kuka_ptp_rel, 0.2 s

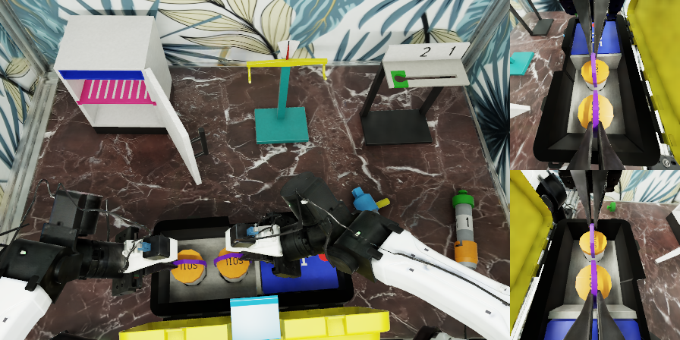R joints 46 78 51 -24 -34 -37, 178 10 153, -4 77 -64, 100 6 1, 6. L joints -12 55 40 -53 47 65, 164 147 151, 9 -76 -64, -100 -8 -5, 7. Camera -3 -2 843, 45 0 -89, -1 -100 0

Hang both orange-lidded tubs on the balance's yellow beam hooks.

R: PTP_REL {A1 -0.37, A2 -0.28, A3 9.71, A4 -11.40, A5 0.02, A6 -0.49}
R: GRIP(0.0)
L: PTP_REL {A1 0.94, A2 2.09, A3 9.69, A4 -9.94, A5 0.60, A6 1.31}
L: GRIP(0.0)
